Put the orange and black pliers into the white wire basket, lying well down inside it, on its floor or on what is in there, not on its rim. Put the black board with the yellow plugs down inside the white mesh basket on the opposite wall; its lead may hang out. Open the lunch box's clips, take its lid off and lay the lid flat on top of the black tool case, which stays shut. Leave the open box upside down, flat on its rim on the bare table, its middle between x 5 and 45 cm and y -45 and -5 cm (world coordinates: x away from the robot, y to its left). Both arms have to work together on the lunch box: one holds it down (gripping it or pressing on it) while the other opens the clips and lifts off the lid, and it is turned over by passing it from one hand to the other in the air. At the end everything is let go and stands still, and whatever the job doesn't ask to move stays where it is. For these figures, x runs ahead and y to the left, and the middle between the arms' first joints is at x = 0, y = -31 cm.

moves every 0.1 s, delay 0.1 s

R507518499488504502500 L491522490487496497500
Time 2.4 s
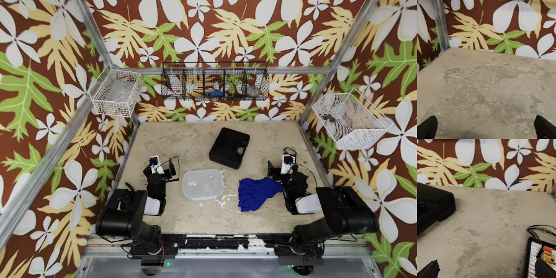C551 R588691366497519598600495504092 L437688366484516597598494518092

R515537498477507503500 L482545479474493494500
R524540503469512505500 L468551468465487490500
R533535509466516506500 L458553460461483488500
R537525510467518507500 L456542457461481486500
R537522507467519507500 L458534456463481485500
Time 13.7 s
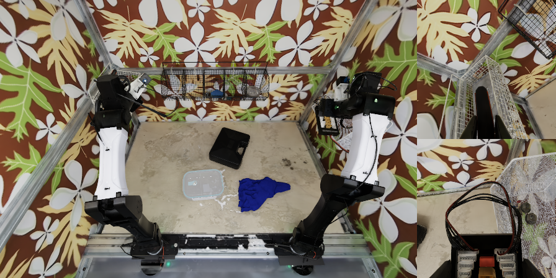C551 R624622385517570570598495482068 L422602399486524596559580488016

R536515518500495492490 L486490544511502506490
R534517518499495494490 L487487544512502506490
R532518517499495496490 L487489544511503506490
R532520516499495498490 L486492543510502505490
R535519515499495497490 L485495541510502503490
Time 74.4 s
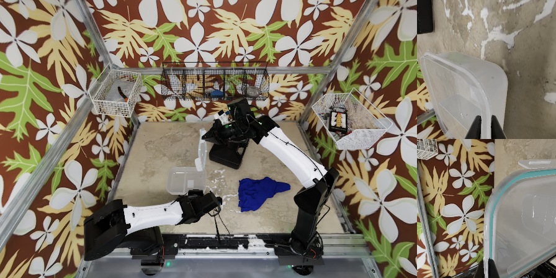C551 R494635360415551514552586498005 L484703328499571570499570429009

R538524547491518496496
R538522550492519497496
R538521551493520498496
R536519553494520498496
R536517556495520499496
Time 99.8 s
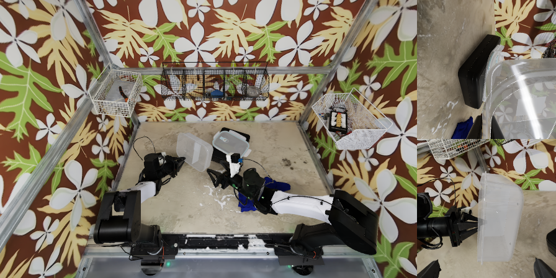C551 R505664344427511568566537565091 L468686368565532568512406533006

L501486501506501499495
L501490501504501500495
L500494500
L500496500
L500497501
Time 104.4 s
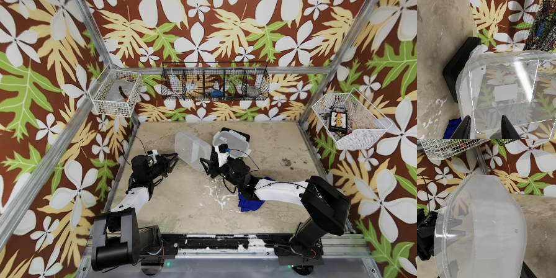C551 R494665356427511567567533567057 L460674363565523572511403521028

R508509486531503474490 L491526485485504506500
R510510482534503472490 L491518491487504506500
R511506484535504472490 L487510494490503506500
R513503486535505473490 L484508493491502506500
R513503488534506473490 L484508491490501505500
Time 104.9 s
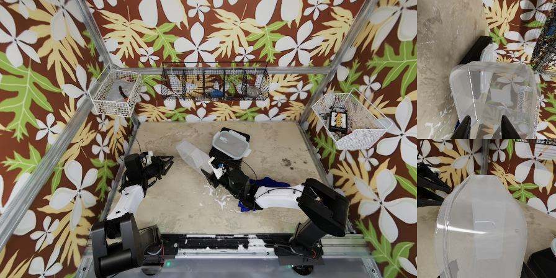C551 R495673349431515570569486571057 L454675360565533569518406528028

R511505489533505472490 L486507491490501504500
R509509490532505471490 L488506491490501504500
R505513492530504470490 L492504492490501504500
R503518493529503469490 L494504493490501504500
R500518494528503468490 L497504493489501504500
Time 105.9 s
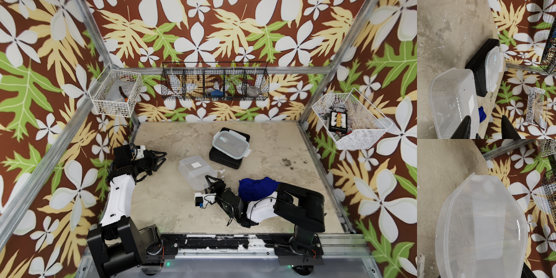C551 R494691339442519579514407533057 L448666359561545564531411534028

R497509494519504480490 L492504493490500505500
R496508495513502487490 L491503496492500504500
R499501499508502495490 L492508497493499503500
R500495502505503500490 L494513496492499502500
R501492503504503503490 L496515496492499501500
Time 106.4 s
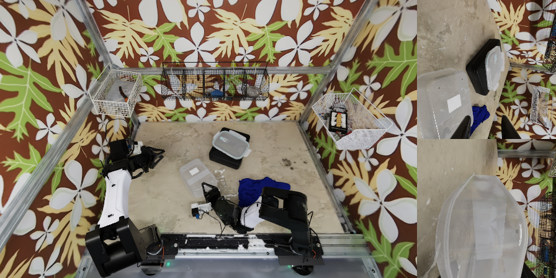C551 R493699335446520582487402516057 L447662359560549563536413534028

R500492502503503504490 L496515496492498500500
R500493502502502504490 L496513497493498500500
R500494501501502504490 L496513498493498500500
R500495501501502504490 L496511498494499500500
R500497501501501503490 L497508499496499501500
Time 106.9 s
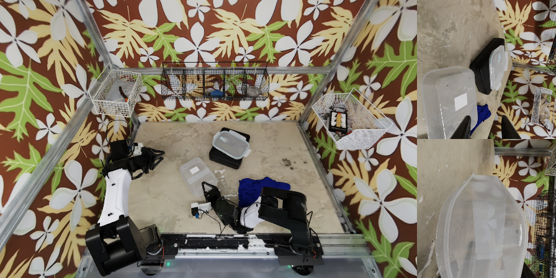C551 R493697336447518583488402513057 L446664358560552561536415538028

L498503499
hold
hold
L501498500
L501498500
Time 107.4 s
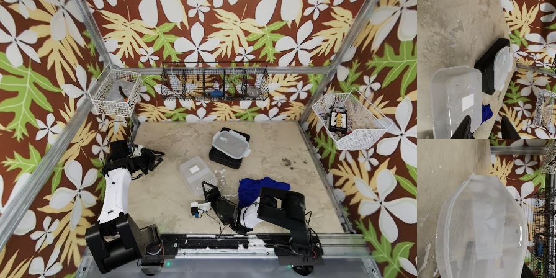C551 R493696336447516584490401512057 L446666358559555560536416541028

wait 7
R500504500
R500507500
R500512500
R500514500
R500511500
R500506500
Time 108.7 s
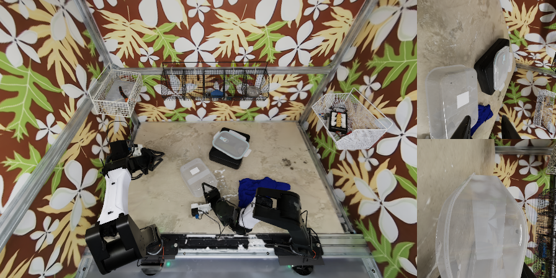C551 R493700336448517584489401513057 L446666358558554560536416541028

R500500501499500501514
R499499501498500500505
R499497502496500499515
R498496502494500497507
R496495504491500495515
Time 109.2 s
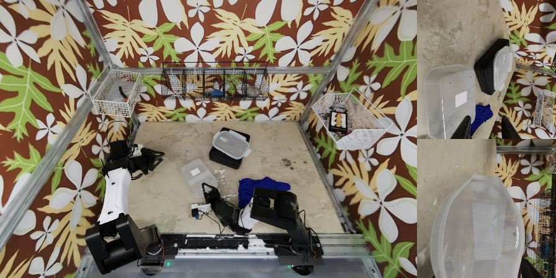C551 R493702336448518583488402514068 L446666358558554560536416541028

R495495504489499494510
R496499505487499492515
R498506505485499490510
R500512503484499488506
R500514502483499488500
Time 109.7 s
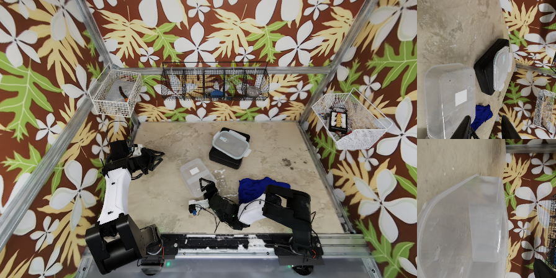C551 R491699338450530581484405525090 L446665358558554560536416541028

R502515500483499488500
R503515500483499489500
R506512495485499490500
R509508491487499492500
R512504485490499494500
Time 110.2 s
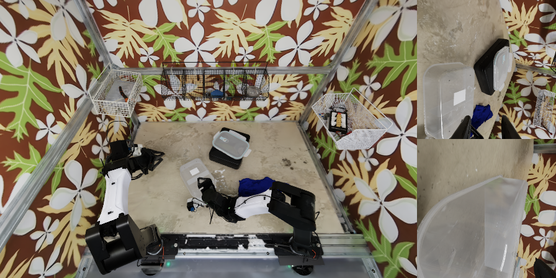C551 R490704339454547575474412539090 L446665358558554560536416541028

R512500483492499495500
R513497482494500496500
R515497479494499496500
R518493475495499496500
R521489474496500496500
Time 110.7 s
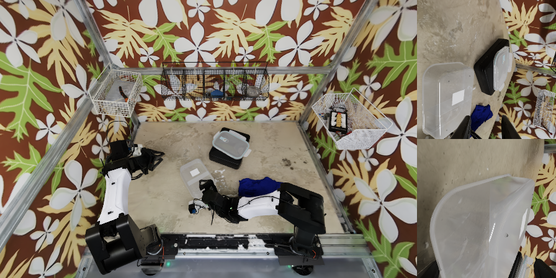C551 R492703335455554571471416546090 L446665358558554560536416541028

R523482473497501496500
R526479473498501496500
R529474473498502495500
R531472473498502494500
R530476477498503493500
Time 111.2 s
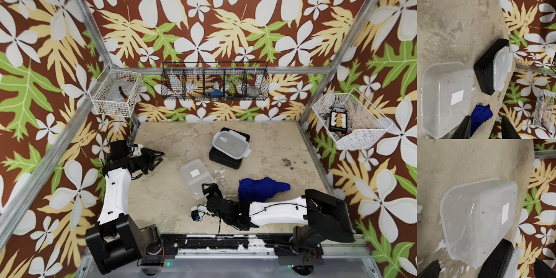C551 R496691324452554569473416547090 L446665358558554560536416541028

R527482481498503492500
R521492489498503492500
R516498495499503493500
R513501499499502495500
R511500499500502496500
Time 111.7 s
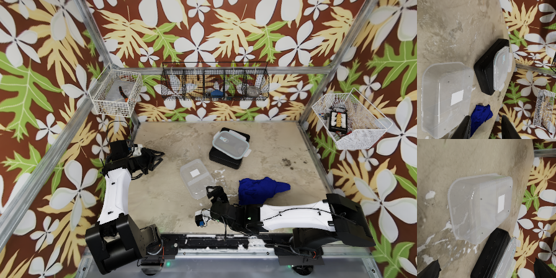C551 R501685319454556569471417548090 L446665358558554560536416541028

R509498499500501497500
R509498499500501497500
R507498499
R505499499
R502500499
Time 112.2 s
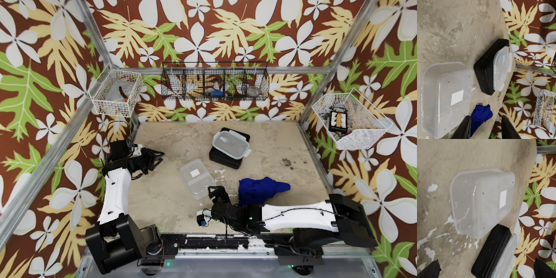C551 R503685319456557569469418548090 L446665358558554560536416541028

hold
hold
hold
R499498500
R499498500
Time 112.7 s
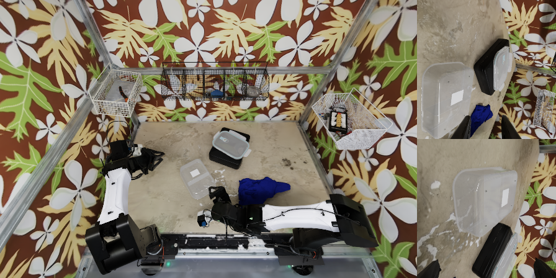C551 R504685319457558569468419548090 L446665358558554560536416541028

R499498500
hold
hold
hold
hold
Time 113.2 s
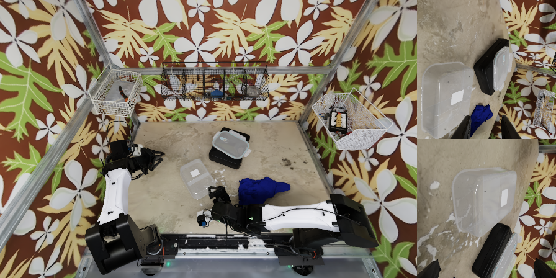C551 R504685319457558569468418548090 L446665358558554560536416541028

hold
hold
hold
hold
hold
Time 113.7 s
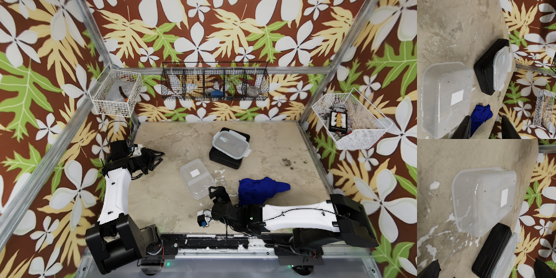C551 R504685318457558569468418548090 L446665358558554560536416541028

done
